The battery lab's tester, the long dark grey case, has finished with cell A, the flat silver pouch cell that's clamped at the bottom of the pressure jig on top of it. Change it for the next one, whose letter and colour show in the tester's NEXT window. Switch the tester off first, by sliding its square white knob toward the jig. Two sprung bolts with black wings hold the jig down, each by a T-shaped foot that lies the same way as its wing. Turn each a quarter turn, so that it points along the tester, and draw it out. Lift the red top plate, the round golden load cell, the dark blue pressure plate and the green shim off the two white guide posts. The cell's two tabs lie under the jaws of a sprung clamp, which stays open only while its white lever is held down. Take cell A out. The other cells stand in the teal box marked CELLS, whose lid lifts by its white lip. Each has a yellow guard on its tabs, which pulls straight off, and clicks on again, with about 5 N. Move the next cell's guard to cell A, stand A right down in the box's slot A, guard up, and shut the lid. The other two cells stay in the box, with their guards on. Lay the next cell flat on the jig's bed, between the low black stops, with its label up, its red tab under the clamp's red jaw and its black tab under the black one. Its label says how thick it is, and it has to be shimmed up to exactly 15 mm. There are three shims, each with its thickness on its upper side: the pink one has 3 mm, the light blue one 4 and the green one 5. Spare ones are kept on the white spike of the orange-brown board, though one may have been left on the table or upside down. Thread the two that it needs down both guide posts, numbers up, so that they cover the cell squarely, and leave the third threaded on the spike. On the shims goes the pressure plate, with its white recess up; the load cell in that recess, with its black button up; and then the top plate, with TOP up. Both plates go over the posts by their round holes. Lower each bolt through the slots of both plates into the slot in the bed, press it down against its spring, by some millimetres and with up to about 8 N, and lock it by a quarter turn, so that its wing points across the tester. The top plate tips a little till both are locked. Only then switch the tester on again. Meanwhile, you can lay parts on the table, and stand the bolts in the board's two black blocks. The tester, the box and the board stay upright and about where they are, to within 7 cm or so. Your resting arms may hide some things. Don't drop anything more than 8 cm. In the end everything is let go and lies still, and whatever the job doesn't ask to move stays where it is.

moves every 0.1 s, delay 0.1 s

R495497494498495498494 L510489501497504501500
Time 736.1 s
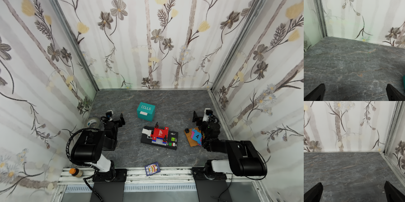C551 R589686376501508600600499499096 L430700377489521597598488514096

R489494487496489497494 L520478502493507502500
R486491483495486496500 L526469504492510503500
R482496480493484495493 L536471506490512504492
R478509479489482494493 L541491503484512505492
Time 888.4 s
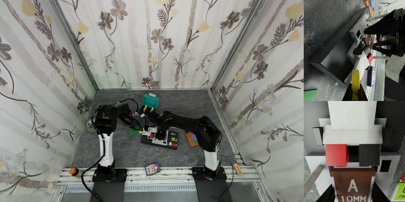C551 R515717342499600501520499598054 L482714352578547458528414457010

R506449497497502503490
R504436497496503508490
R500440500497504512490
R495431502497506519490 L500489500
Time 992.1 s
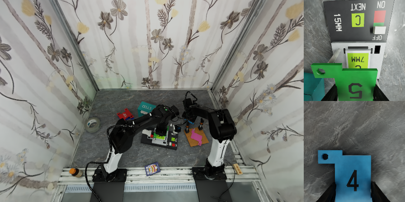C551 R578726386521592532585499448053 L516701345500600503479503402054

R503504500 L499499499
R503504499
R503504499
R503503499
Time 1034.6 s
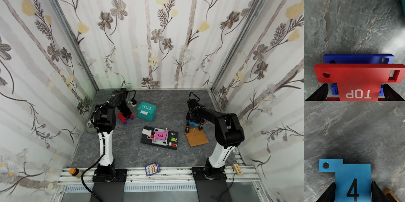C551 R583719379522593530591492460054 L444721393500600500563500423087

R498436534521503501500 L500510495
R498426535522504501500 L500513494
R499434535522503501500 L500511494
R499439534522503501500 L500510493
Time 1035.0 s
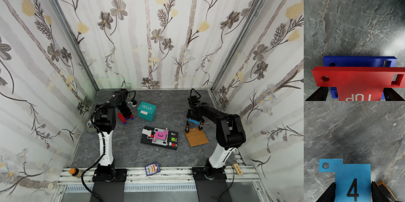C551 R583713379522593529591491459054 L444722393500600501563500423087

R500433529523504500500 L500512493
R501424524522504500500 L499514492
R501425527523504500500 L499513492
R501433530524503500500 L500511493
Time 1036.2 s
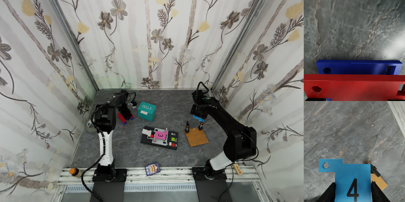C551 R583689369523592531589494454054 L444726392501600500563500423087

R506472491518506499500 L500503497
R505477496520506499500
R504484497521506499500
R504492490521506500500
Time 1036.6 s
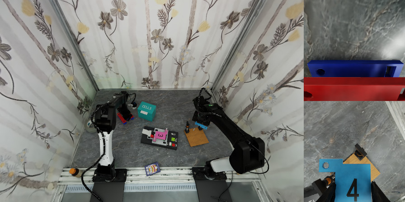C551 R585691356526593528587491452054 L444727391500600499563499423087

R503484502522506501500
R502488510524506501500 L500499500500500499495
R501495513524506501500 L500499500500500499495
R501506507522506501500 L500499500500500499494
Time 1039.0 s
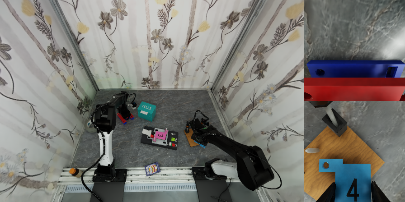C551 R587717338531590529582490444054 L444728391501600499564499423060

R495482528517502503500
R495486523513501503500
R495490518509501502500
R496494513506500502500
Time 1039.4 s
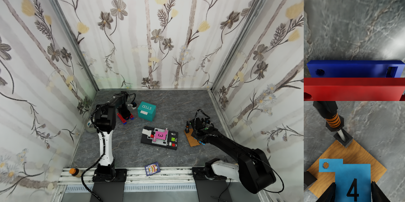C551 R587714343531587539581497442054 L444728391501600499564499423060

R496495509504500502500
R497497506
R498498503
R498498502
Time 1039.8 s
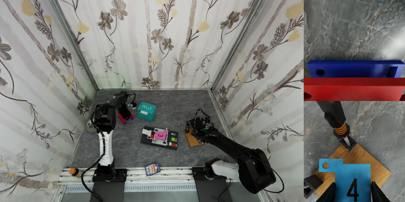C551 R586714345530586542581500442054 L444728391501600499564499423060

R499499501
hold
hold
R499501498
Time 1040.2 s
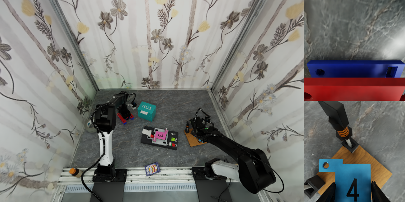C551 R586713346530585542581500442054 L444728391501600499564499423060

R499501498
R499501498
R499501498
R499501498
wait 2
R499504499
R499506499499501500500
R498509499499502500500
R497511498
R498509499
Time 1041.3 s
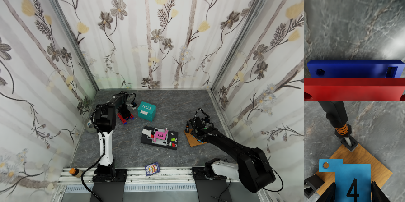C551 R585714345530586541581499441054 L444728391501600499564499423060

R499506500
R501509499
R501512498
R501515498
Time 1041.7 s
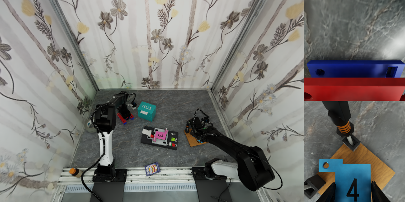C551 R585714346530586541581501441054 L444728391501600499564499423060

R502518497
R502520496
R502520496
R502520496
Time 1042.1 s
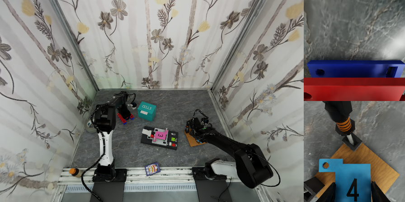C551 R585717347530586542580501441054 L444728391501600499564499423060

R503521492
R504524489496501499500
R504526486494500499500
R503526485493500499500
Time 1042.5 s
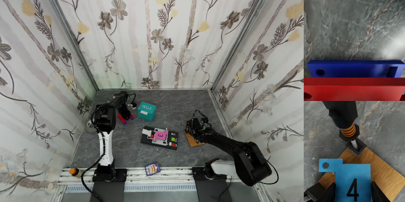C551 R585720349530584545580504440054 L444728391501600499564499423060

R503521486494500499500
R502516489496500499500
R502513489496500500500
R502512490496500500500
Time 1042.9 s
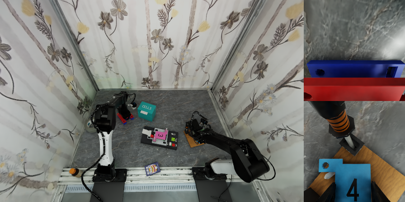C551 R585722348530585543580502440054 L444728391501600499564498423060

R502511490496500500500
R502511490497500500500
R502510490497499499500
R501507492497499499500
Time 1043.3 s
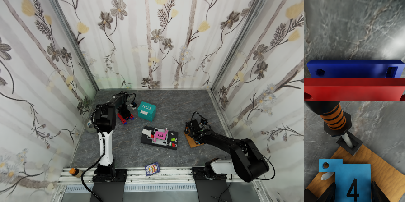C551 R585724346530586542579501439054 L444728391501600499564498423060

R500503496
hold
hold
hold
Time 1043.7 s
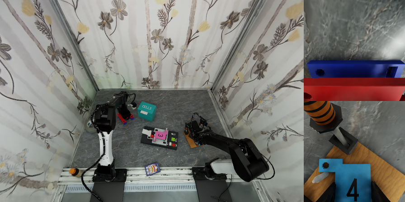C551 R585725345530586541580501440054 L444728391501600499564498423060

R500494499 L500491502
R501488499 L500482503
R501484500 L502467503501504500500
R500479502 L504454506503507500500
R499478505 L505447510506509499500
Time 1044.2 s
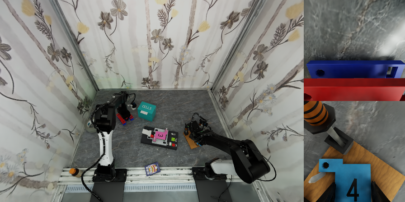C551 R586723343531587539580498440054 L443724388500600493563494422060

R498478507 L510443507507511499500
R498478507503500501500 L516445502506513499500
R499477508503501501500 L521447497504514499500
R499480508504501501500 L519461499504512499500
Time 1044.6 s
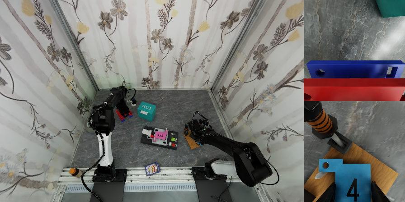C551 R585720343531587538580498440054 L445709387500600496555496417060

R498480505504498502500 L523465496504512499500
R497481502504496503500 L526467492504512499500
R495479500504494504500 L532463490505513499500
R496484500503495503500 L528467496506511499500
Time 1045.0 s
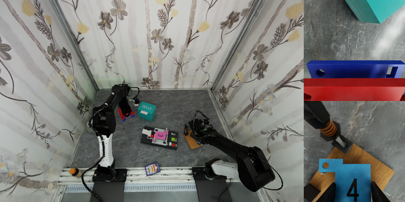C551 R585716342528587540582501442054 L452702382500600493546494412060

R498488502502497502500 L530469495507511499500
R499492504 L531473492506510499500
R500492506 L536475488505512499500
R500491508504500500500 L529480492505510499500
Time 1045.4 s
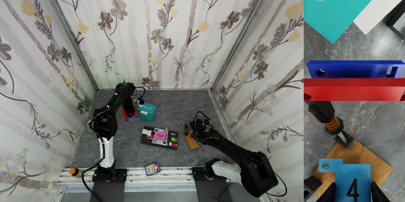C551 R584716341525589539583501445054 L461695377499600494537495407060

R500491508504500500500 L530482491506510498500
R500491508504500500500 L531484490506509498500
R500491508504501500500 L537485486505511498500
R500492507503501500500 L533489489505509498500
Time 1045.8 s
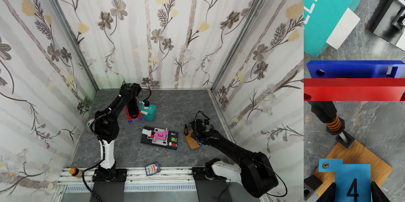C551 R584715342525588540584501446054 L470690372499600496527496404060

R500495505 L533493488504509499500
R501497503 L533495487504508499500
R502499501 L538495484504509498500
L532495488504507498500
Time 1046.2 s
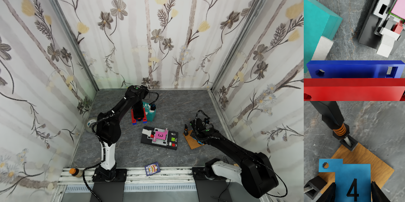C551 R583713343524588542584503446054 L480690365498600495516495401060

L533496488505507498500
L534497489505507498500
L539499485505509498500
L534499490505508497500
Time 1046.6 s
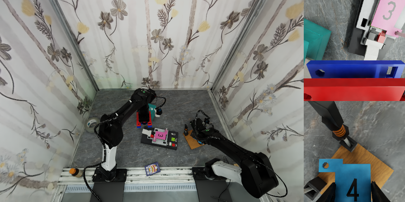C551 R584713343525587542584502445054 L490689359498600495507495400060

L534501490505507497500
L535504491505507497500
L541505488505508497500
L537505491505507497500
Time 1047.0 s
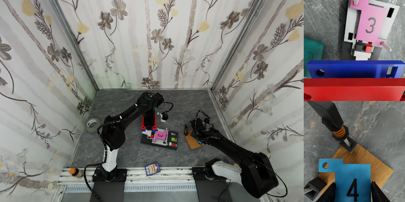C551 R584713343525587542584502445054 L497690353497600495499495400060

L536510492504507497500
L533514496504506497500
L534517497504506497500
L533519496503506498500
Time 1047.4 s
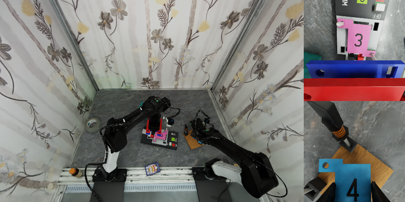C551 R584713343525587542584502445054 L506690346499600497489497401060

L531520498503506499500
L524518502503503499500
L520518506503502498500
L517518507503501498500
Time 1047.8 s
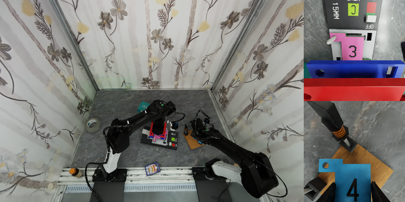C551 R584713343525587542584502445054 L510693343498600497484497401060

L516519507503501498500
L516519506503502498500
L517519506503502498500
L518518506503502498500
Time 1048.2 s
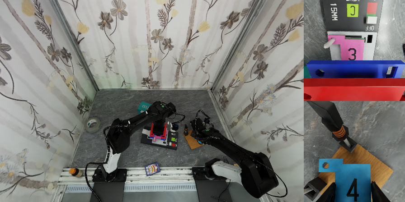C551 R584713343525587542584502445054 L511696343498600497483497401060

L517517506503502498500
L516515507503502498500
L514514507503501499500
L514512507503501499500
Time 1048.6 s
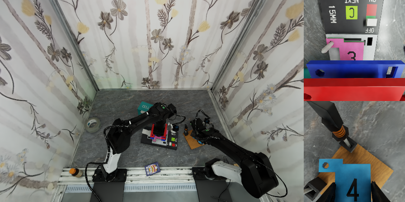C551 R584713343525587542584502445054 L512697343499600498483497402060

L514512507
L513512507
L513511508
L512509507
L508504506
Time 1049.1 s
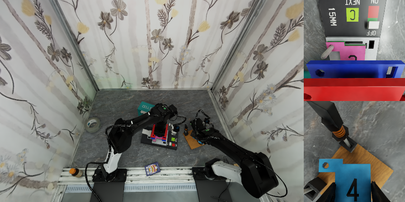C551 R584713343525587542584502445054 L514700343498600498482498402060

L506498505
L503495503
L502496502
L501496501
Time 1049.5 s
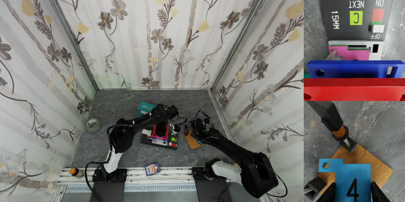C551 R584713343525587542584502445054 L515701344499600500482500402060

L501497500
L500498500
hold
hold
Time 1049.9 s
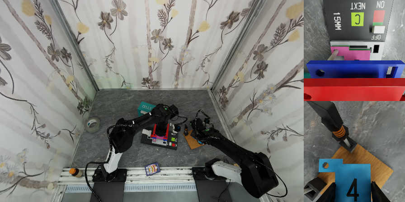C551 R584713343525587542584502445054 L515701345499600500482500402060

hold
L500501498499500501500
L500503497498500502500
L500503497498500502500
L499504497498500503500
L498509496497500503500
L498512497497500503500
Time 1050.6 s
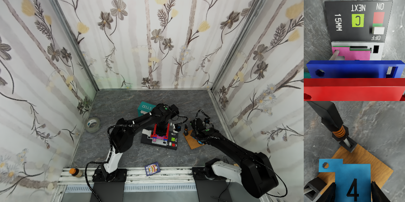C551 R584713343525587542584502445054 L516700345500600500482500402060

L498514497498500502500
L498515497
L498520497
L497524497
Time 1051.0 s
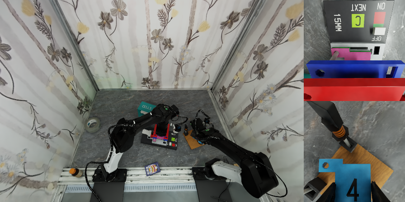C551 R584713343525587542584502445054 L516702345499600500482500402060

L498521497
L499520498
L500519499
L499521499
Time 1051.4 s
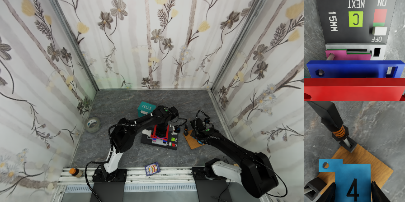C551 R584713343525587542584502445054 L516705344498600499482499402060

L499521499
L499520499
L499521499
L499521499
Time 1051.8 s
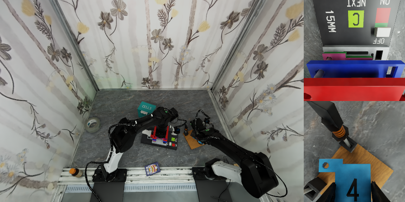C551 R584713343525587542584502445054 L516708344499600499482499402060

L499518499
L499515499
L499512499
L498512499
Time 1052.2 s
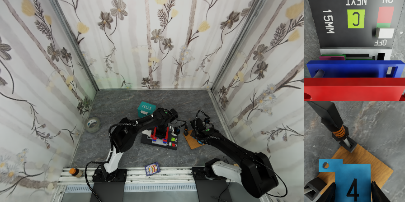C551 R584713343525587542584502445054 L516710344499600499482499402060

L498512498
L498510499
L499506499
L499502499
